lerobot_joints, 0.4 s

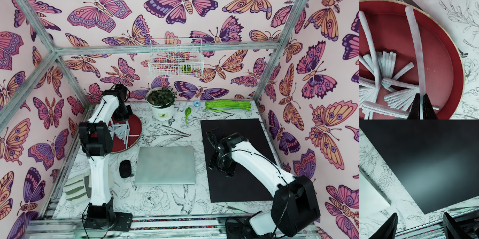R joints 30 87 66 -69 0 53, 223 -174 108, 0 1 -100, -37 -93 -1, 60. L joints 3 136 127 -69 -6 -23, 510 353 82, 20 10 -98, 45 -89 -1, 4. Camera -102 -29 881, 62 6 -78, 8 -100 -2
{"right_j1.pos": 30.2, "right_j2.pos": 86.8, "right_j3.pos": 66.1, "right_j4.pos": -68.9, "right_j5.pos": 0.4, "right_j6.pos": 52.7, "right_grip.pos": 65, "left_j1.pos": 3.2, "left_j2.pos": 136.1, "left_j3.pos": 126.6, "left_j4.pos": -69.0, "left_j5.pos": -5.7, "left_j6.pos": -22.7, "left_grip.pos": 4}

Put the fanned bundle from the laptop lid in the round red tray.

{"right_j1.pos": 30.2, "right_j2.pos": 86.8, "right_j3.pos": 66.1, "right_j4.pos": -68.9, "right_j5.pos": 0.4, "right_j6.pos": 52.7, "right_grip.pos": 65, "left_j1.pos": 3.7, "left_j2.pos": 138.6, "left_j3.pos": 121.5, "left_j4.pos": -62.3, "left_j5.pos": -4.1, "left_j6.pos": -19.5, "left_grip.pos": 0}
